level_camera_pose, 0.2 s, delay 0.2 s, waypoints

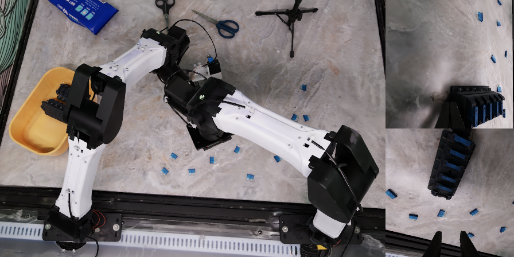R 29 754 217, 7 100 2, 92 -7 38, 21. L 1 826 335, 59 70 -41, 13 -58 -80, 0. Camera 845, -3 95 31, 100 3 0
R507689304507600502592493538021 L500707334559570459513442420000

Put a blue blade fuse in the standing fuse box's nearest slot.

R507686299503600502568497573035 L497712334554574460516444418001
